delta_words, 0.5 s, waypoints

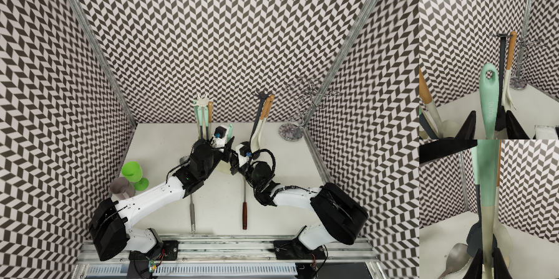R 75 651 456, -62 -7 78, 78 0 62, 9. L 64 541 449, 53 3 85, 85 2 -53, 34. Camera 883, -1 78 63, 100 2 0

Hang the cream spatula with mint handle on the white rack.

R close 9 L right 8 up 2 away 12 tipaway 1 close 1
